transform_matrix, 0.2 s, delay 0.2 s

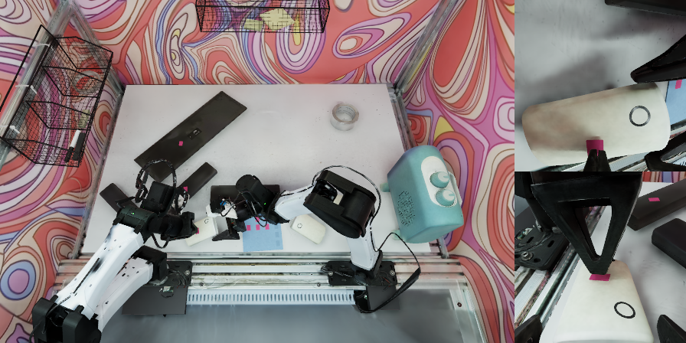R 135 141 59, -28 87 -40, 96 28 -7, 85. L 118 198 67, 14 -42 -90, 4 -90 43, 0. Camera -142 -2 945, 46 1 -89, 0 -100 -1
right matrix: -0.051 0.959 -0.279 0.135 0.400 0.275 0.874 0.141 0.915 -0.068 -0.398 0.059; gripper: 0.085
left matrix: 0.990 0.041 0.137 0.118 0.095 -0.901 -0.423 0.198 0.106 0.432 -0.896 0.067; gripper: 0.000

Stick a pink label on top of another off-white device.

right matrix: 0.031 0.982 -0.188 0.140 0.445 0.155 0.882 0.112 0.895 -0.111 -0.432 0.097; gripper: 0.045
left matrix: 0.990 0.031 0.137 0.115 0.087 -0.902 -0.424 0.201 0.111 0.431 -0.895 0.075
